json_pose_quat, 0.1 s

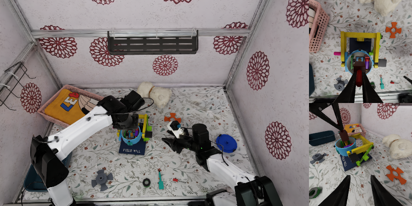R 288 -120 155, 53 76 -38, 82 -57 0, 44. L 317 57 210, 37 -3 -93, -7 -100 1, 11. Camera -136 -55 900, 65 -1 -76, -2 -100 0
{"right": {"position": [0.288, -0.120, 0.155], "rotation": [0.260, -0.735, -0.386, -0.494], "gripper": 0.044}, "left": {"position": [0.317, 0.057, 0.210], "rotation": [0.009, 0.981, -0.032, 0.190], "gripper": 0.011}}

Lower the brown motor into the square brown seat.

{"right": {"position": [0.288, -0.120, 0.156], "rotation": [0.259, -0.735, -0.385, -0.495], "gripper": 0.043}, "left": {"position": [0.319, 0.056, 0.205], "rotation": [0.016, 0.980, -0.031, 0.194], "gripper": 0.000}}
